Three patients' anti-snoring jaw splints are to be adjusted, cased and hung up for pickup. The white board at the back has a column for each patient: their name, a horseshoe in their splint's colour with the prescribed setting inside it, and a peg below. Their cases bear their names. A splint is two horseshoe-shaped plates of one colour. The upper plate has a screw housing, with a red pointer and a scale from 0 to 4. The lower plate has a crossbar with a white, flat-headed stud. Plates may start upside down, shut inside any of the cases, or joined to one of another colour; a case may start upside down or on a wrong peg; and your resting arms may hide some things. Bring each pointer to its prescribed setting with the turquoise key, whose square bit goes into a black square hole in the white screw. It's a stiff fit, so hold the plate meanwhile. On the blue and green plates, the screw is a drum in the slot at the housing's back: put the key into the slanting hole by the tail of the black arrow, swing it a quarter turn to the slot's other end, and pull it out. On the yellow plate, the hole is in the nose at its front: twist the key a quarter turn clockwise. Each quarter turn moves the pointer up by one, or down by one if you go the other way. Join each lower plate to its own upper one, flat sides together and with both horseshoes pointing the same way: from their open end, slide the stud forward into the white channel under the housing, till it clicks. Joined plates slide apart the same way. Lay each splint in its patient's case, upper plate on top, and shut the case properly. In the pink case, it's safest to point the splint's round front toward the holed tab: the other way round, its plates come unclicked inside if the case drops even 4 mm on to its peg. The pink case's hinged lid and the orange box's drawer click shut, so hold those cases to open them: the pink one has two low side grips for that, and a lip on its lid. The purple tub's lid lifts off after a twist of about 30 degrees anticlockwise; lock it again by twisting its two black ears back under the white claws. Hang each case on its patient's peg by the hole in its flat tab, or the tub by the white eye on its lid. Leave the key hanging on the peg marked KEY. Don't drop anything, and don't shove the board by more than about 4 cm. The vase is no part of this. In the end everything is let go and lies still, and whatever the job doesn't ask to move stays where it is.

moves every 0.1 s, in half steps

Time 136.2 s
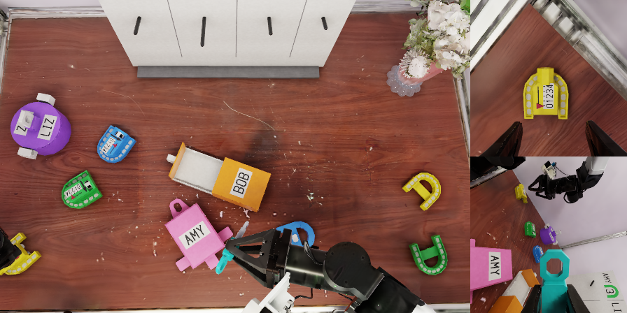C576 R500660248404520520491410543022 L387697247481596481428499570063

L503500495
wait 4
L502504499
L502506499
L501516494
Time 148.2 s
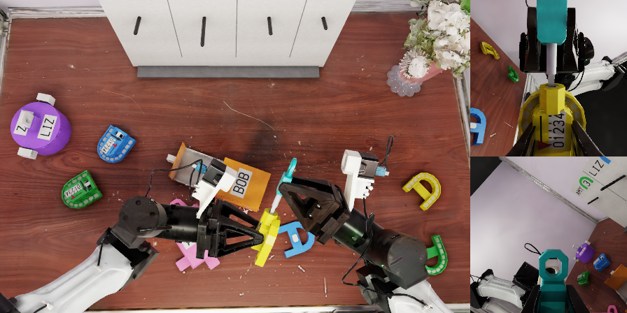C576 R522648276416479551512584554022 L514662257599496490492416447033

R498504491
R498504491
R499502496
hold
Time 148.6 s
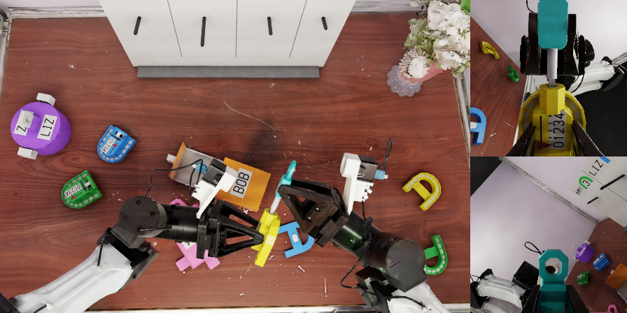C576 R522649275417479551512584554022 L514662257599497490492415447033

hold
hold
hold
hold
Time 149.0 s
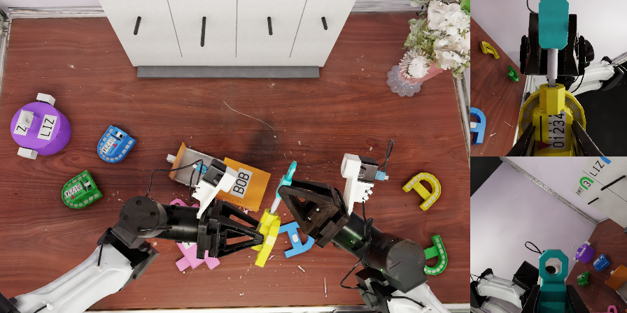C576 R522649275417478551512583554022 L514662257599497490492415447033

hold
hold
R498502500496500499490 L500500500503496505490
R500502500496502499490 L500500500506492510490
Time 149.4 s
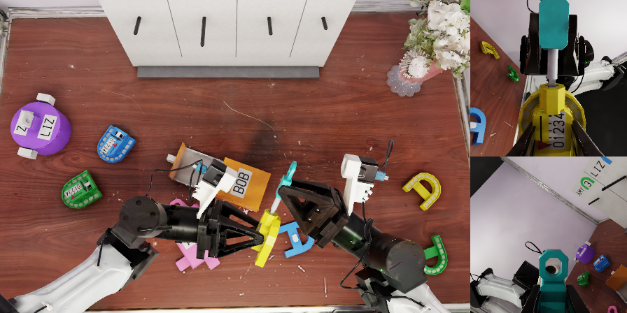C576 R522648275417478551511583555022 L514662256599497490492416447033

R501504502493508494490 L501500502512480526490
R501506502488512489490 L503504505517470539490
R502510507488516482490 L504506509520462551490
R501516513485516478490 L502514515524458558490
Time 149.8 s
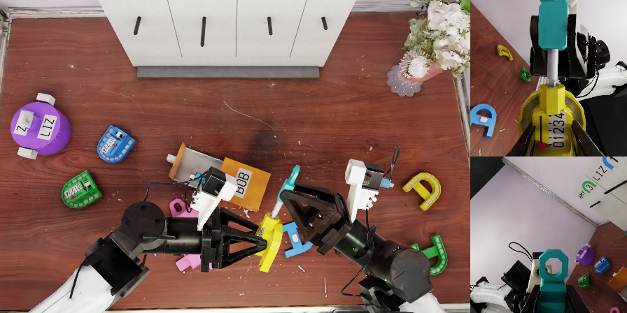C576 R522645273418478553514582555022 L514659255600509500507419441033

R497528518480516472490 L499526518523454564490
R496536517477516469490 L496532516524454568490
R493534513479514470490 L495532513524454568490
R492528508480514472490 L492528508524456568490
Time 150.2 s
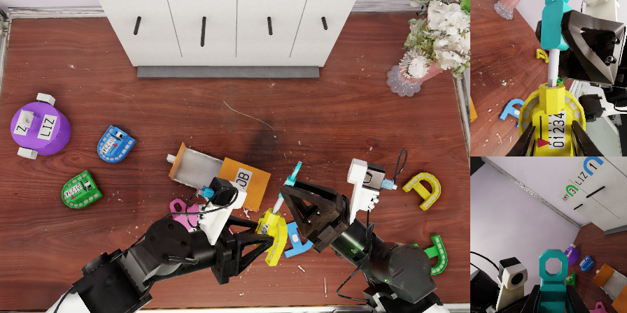C576 R523647275423491563529583548022 L514660256588539528547436439033

R493522504482512473490 L492522508526458567490
R493514502484512475490 L492516506527460565490
R497510503486512476490 L494512509525462562490
R499512504487512478490 L494514507524462560490
